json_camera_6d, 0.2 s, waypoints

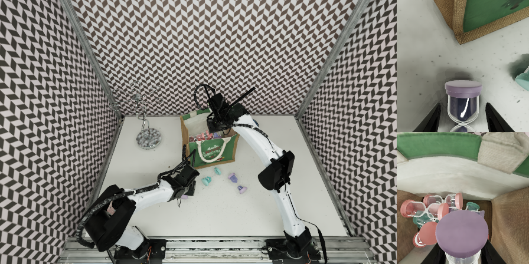R 77 -26 903, -16 15 98, 95 -23 19, 35. L -59 257 898, 10 20 97, 98 12 -13, 56. Camera 883, -1 -63 -77
{"right": {"position": [0.077, -0.026, 0.903], "rotation": [-0.250, -0.963, 0.104, 0.955, -0.227, 0.192], "gripper": 0.035}, "left": {"position": [-0.059, 0.257, 0.898], "rotation": [0.143, -0.972, 0.189, 0.984, 0.120, -0.129], "gripper": 0.056}}

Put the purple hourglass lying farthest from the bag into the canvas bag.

{"right": {"position": [0.096, 0.010, 0.950], "rotation": [-0.338, -0.913, 0.230, 0.941, -0.329, 0.076], "gripper": 0.018}, "left": {"position": [-0.059, 0.259, 0.903], "rotation": [0.162, -0.967, 0.198, 0.982, 0.138, -0.130], "gripper": 0.057}}
